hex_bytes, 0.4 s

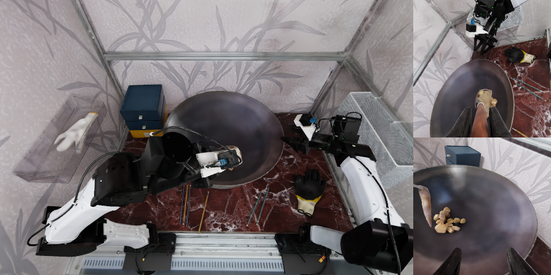R 306 574 452, -71 36 60, 58 -18 79, 50. L 36 414 249, 76 41 51, 26 53 -81, 19. Camera 881, -1 80 60, 100 1 0

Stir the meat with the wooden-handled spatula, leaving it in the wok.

7F38BA78186B7A88906DB7E099380772785B854FFF
